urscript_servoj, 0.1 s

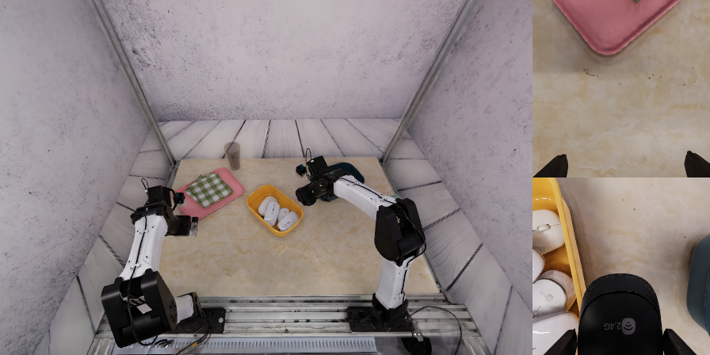R joints 25 112 88 -40 -3 -7, 436 -105 118, 40 22 -89, 51 -86 2, 62. L joints 17 74 57 -54 5 16, 270 371 140, 33 0 -94, 0 -100 0, 85. Camera -124 63 885, 65 0 -76, -1 -100 -1
servoj([0.4304, 1.9552, 1.5426, -0.6930, -0.0559, -0.1189]) # right
rq_move(72) # right
servoj([0.3013, 1.2945, 0.9904, -0.9492, 0.0859, 0.2718]) # left
rq_move(2) # left

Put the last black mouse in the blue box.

servoj([0.3425, 2.0594, 1.6773, -0.7524, -0.1468, -0.2608]) # right
rq_move(89) # right
rq_move(0) # left
